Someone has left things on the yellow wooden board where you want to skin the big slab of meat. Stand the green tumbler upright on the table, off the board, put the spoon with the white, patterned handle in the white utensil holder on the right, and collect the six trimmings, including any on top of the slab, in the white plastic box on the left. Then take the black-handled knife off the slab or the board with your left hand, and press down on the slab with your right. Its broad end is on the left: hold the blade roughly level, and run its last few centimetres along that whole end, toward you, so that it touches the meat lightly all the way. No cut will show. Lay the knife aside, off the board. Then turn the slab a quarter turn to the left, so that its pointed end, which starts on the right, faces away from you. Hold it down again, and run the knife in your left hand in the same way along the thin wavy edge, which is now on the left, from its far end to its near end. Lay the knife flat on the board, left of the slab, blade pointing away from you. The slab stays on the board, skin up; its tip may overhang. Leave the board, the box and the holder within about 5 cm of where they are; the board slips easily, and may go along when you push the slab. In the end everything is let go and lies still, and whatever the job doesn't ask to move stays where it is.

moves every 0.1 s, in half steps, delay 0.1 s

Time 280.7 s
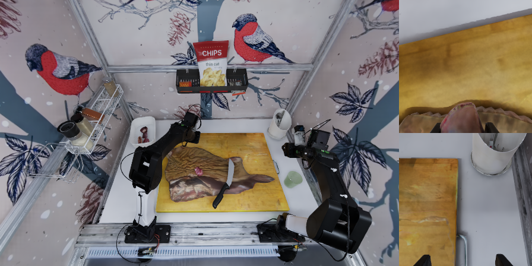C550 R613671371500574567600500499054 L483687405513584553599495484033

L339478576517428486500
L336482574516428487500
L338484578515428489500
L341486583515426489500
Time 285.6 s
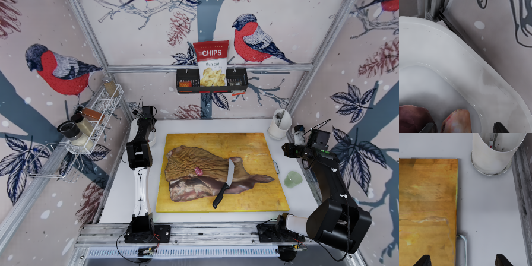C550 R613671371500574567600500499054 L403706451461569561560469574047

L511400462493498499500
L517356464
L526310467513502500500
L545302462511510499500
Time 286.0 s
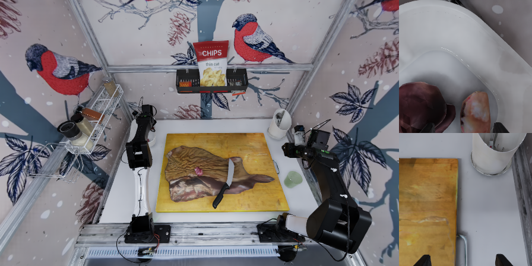C550 R613671371500574567600500499054 L404704444461576553559477577047

L562320451505518497500
L586372429495528493508
L606418411488538490508
L621452385479540488510
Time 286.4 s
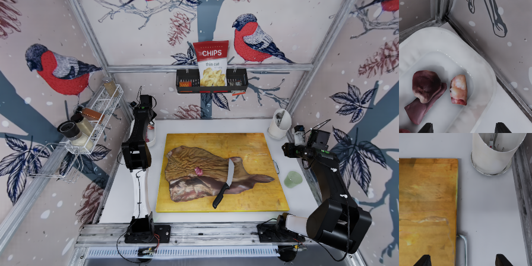C550 R613671371500574567600500499054 L415683434467578554566478572055

L626452376479540488506
L625448370479540488507
L623446366476540488500
L619450365475540489506
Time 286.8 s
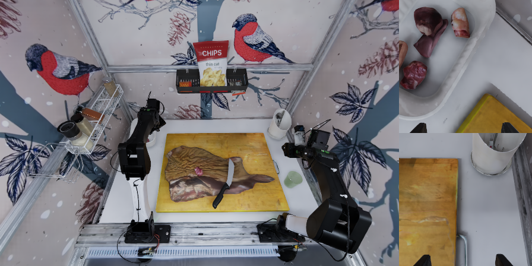C550 R613671371500574567600500499054 L434681414480587545578486561063

L617456361472538490505
L617462358469536490506
L615464357469534490500
L612464354469534490506
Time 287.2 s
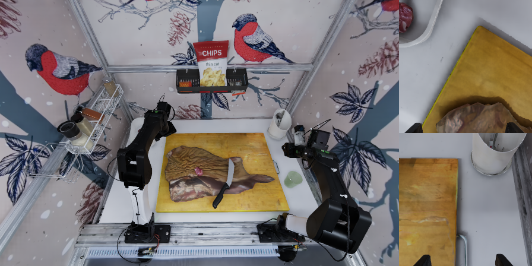C550 R613671371500574567600500499054 L453678396490594533588493546070

L609466351469532490500
L606464352469528490500
L604466352470526493500
L601468352470524496500
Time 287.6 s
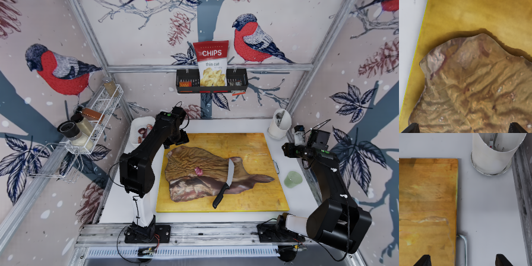C550 R613671371500574567600500499054 L471676376496598519596498529074

L599468351469522497500
L593464364474520497500
L589460376477518496500
L574464408484514494500
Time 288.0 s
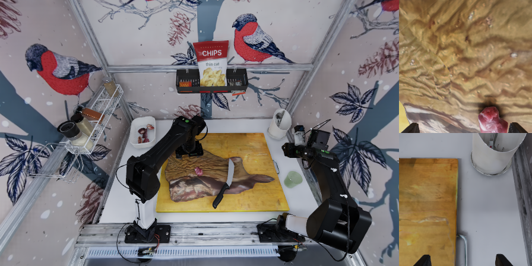C550 R613671371500574567600500499054 L489674357496600506599503511074

L562474432490512494500
L535486459491504495500
L513492475493498496500
L501490483495494496500
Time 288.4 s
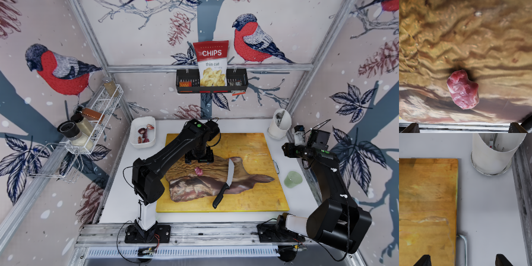C550 R613671371500574567600500499054 L498672350498600504600502503074

L499486486497494495500
L500486487497494495500
L499486486497496495500
L499486489498496496500
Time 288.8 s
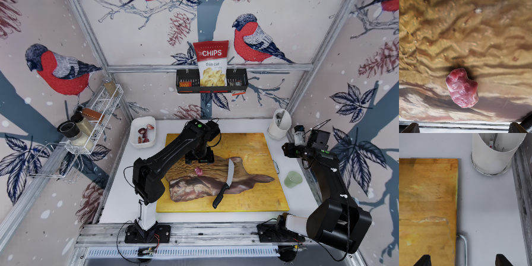C550 R613671371500574567600500499054 L498672350498600503600502504074

L499488492
L498488496
L500488497
L498488499
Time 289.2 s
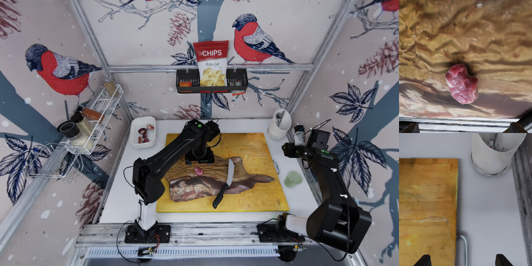C550 R613671371500574567600500499054 L498672349499600501600501506074

L498492499
L500496500
hold
hold
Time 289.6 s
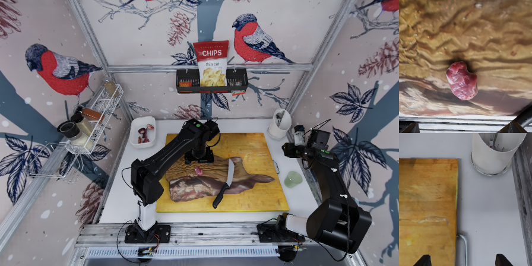C550 R613671371500574567600500499054 L498670348500600503600500506074

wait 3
L500514500499496502500
L498524499502492501500
L497542495503484503500
L498554496506478502500
L500558503510478501500
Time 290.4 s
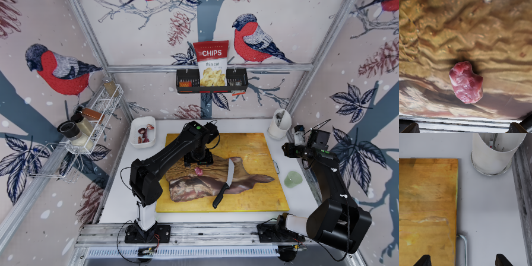C550 R613671371500574567600500499054 L496676346497600500599502512074

L506560508513482500500
L507562514511488499500
L509562518511492499500
L509556518510496498500
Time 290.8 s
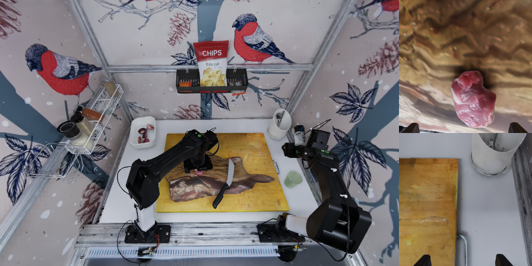C550 R613671371500574567600500499054 L496685345496600501598503519074

L507550516510498498500
L506532515508500499500
L505516512508500499500
L504504511507500501495
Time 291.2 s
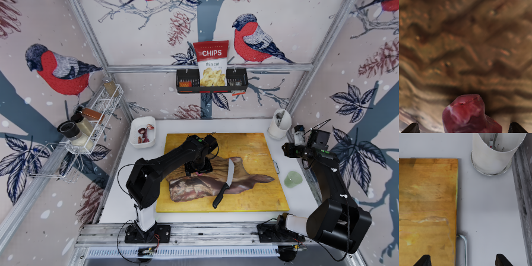C550 R613671371500574567600500499054 L496691346498600503598502520074

L499502507504500501495
L498502506504500501490
L499504504503500503490
L499498504503500503490
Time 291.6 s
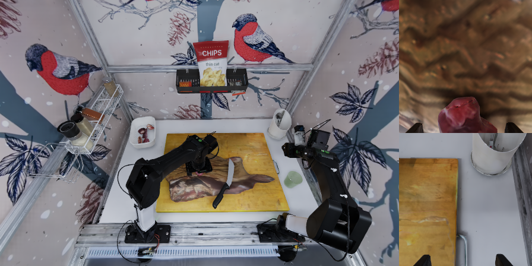C550 R613671371500574567600500499054 L497691347498600503598501520063

L499494504503500503490
L498494506503500503490
L498494506504500501490
L497498503503500503490
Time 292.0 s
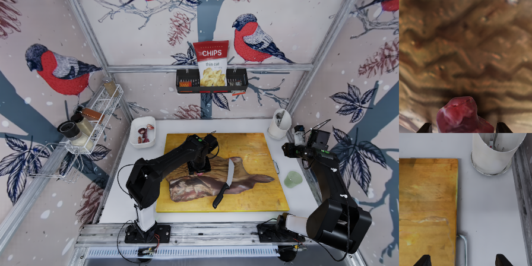C550 R613671371500574567600500499054 L497690347499600504598500520049

L496498502503500503490
L496498502503500503490
L496500502503500503490
L496500502503500503490
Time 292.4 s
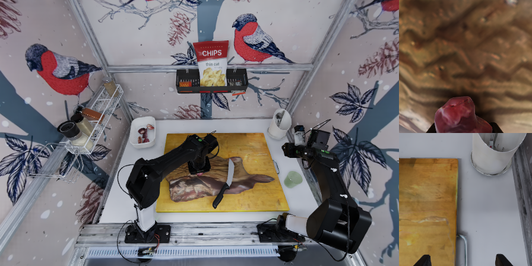C550 R613671371500574567600500499054 L497690347498600504598501520038

L496500502503500503490
L497500500502500501490
L498500499500500500495
L500500497499500502495
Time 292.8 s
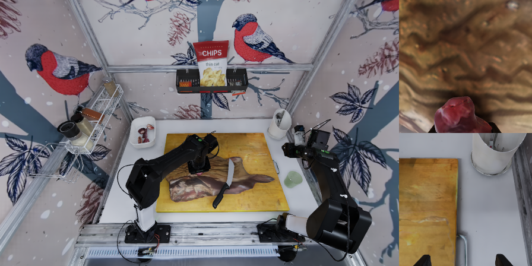C550 R613671371500574567600500499054 L497690348498600506598501521036

L500502497499500502495
L500502497499500502505
hold
hold
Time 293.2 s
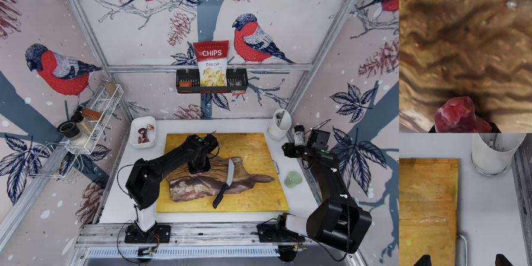C550 R613671371500574567600500499054 L497690348497600506598501521036

hold
L489482488493500505500
L477462475488500511500
L479426482491504508500
L484402491495506506500
L484408523506510500500
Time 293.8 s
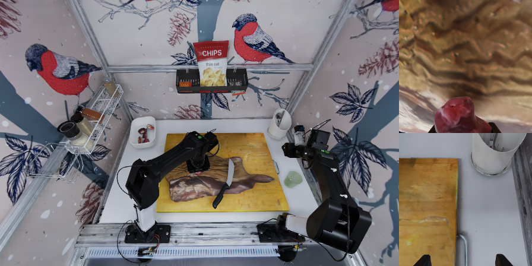C550 R613671371500574567600500499054 L496680346496600504598503520036

L476428548513512497500
L449470580518514500500
L428492607524514499500
L409504624530516499500
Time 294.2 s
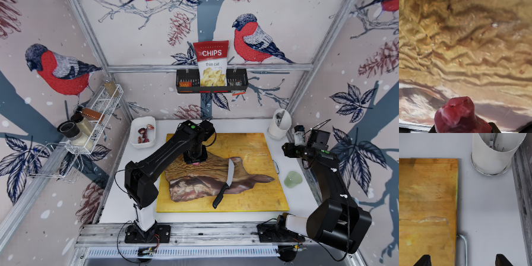C550 R613671371500574567600500499054 L489671355498599512598500518036

L402506629531516497500
L394502633533516499500
L393500637536514501500
L388502639536512510500
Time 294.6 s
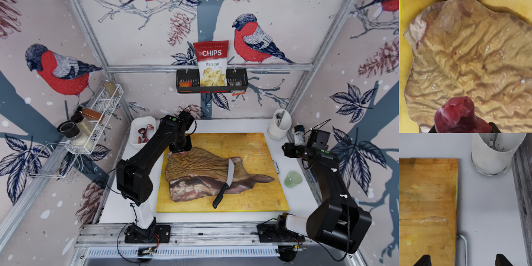C550 R613671371500574567600500499054 L473672371498598521598498518036

L388506639537510515500
L389512642536510520500
L389518644533508520500
L388516649533508520500
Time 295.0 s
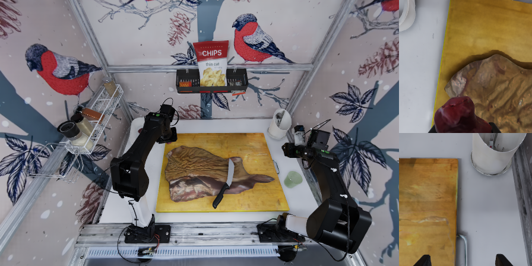C550 R613671371500574567600500499054 L451674390491593535598502519036

L387506653536506520500
L384500653537506521500
L381502648536504522500
L379508638529502524500
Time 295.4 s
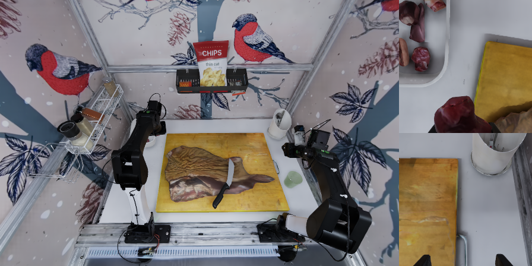C550 R613671371500574567600500499054 L433677408483587546597509521036

L376514631524500528500
L374510634522496529500
L371506637524494531500
L372496646534492534500
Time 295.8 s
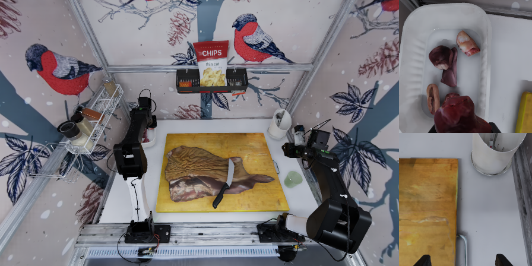C550 R613671371500574567600500499054 L414679427471580552595518526036

L372492646541492535500
L395514621540494531500
L416532599536496525500
L448570558515498513500
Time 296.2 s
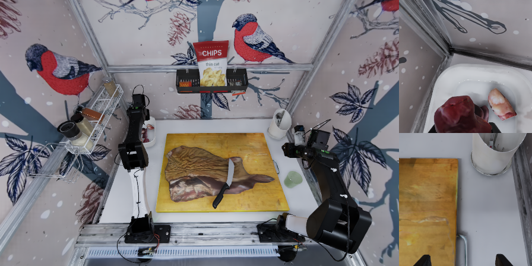C550 R613671371500574567600500499054 L398682443458567561591526534036

L469596540503500505500
L478602529497502500500
L481594526
L481578526
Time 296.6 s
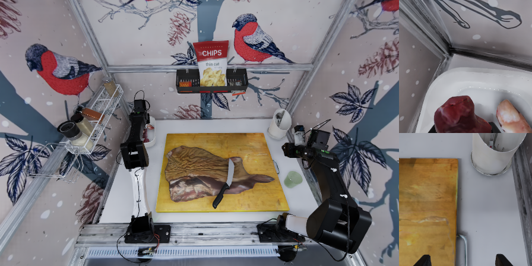C550 R613671371500574567600500499054 L396695446457569558590527533036

L482564524507502504500
L485550521506502502516
L486544517504502501516
L486532514504502501511
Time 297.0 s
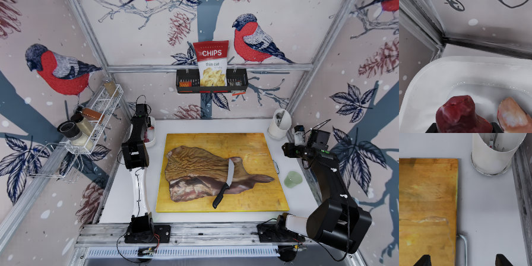C550 R613671371500574567600500499054 L396702446457570557590528533050

L487526515506502502500
L486526514
L486522514506502502500
L487518515506502502500
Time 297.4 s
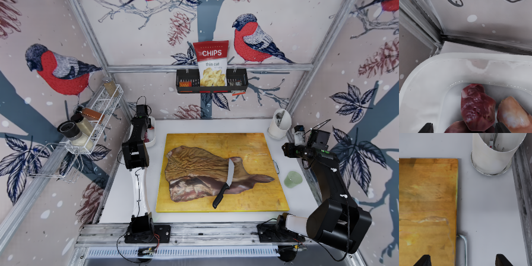C550 R613671371500574567600500499054 L396703446458570557590528533050

L486516517506502502500
L488516514
L491516511
L496506507
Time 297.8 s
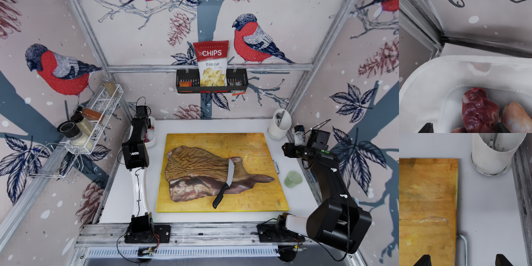C550 R613671371500574567600500499054 L394705447457569558590528533050

L500496506
L502494504
L502498501
hold
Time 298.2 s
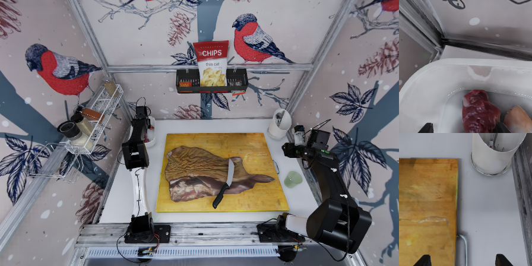C550 R613671371500574567600500499054 L394705448457568559590528533050

hold
hold
L506484487496500499500
L509472474491498498500
L518432463490500497500
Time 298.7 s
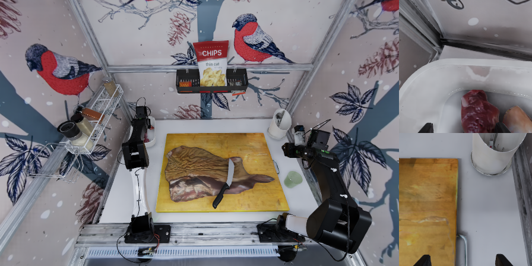C550 R613671371500574567600500499054 L394706447457569559590528533050

L525390455491500498500
L539344457503504497500
L552314463513508497500
L580336442514516493500
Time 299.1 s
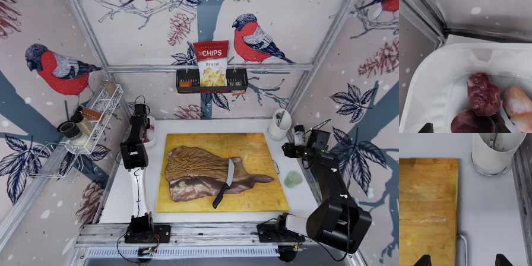C550 R613671371500574567600500499054 L396694442459572556591528531050

L613382422505524488500
L636434395493528484500
L642450390491530482500
L639456379491526482500
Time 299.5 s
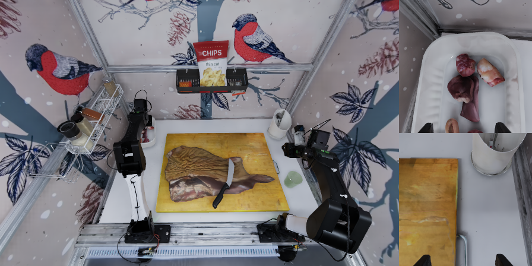C550 R613671371500574567600500499054 L413683426470576558596523519050

L634452375493524484500
L631452369492522485500
L629460365486520486500
L627470361482520487500
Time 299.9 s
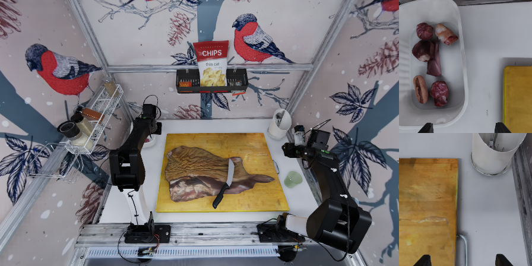C550 R613671371500574567600500499054 L434677408483581557598518504050

L624480356478518489500
L621486353475518489500
L618488354476516491500
L615490354476514491500
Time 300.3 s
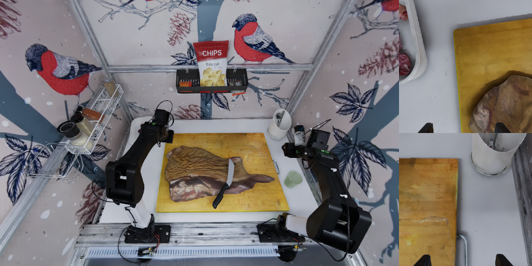C550 R613671371500574567600500499054 L453675392493585552599514491050

L611492353476514491500
L609494354475512492500
L607496355477512493500
L604500355477510496500
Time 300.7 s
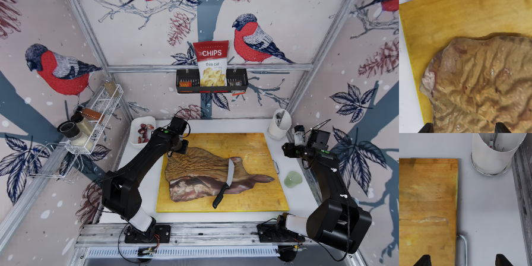C550 R613671371500574567600500499054 L474673373503589545597508477050

L597502354477510496500
L591504357479508500500
L589502360481506505500
L592502363481508507500
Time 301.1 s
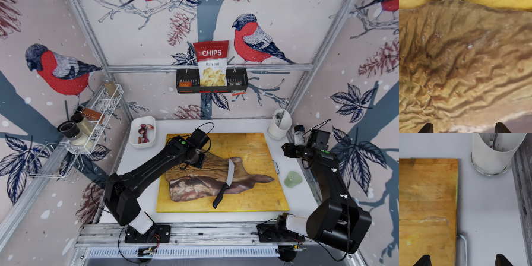C550 R613671371500574567600500499054 L498675349512593534592502462050

L594504373482508509500
L588510386484508510500
L580512392485508511500
L562506414489508509500
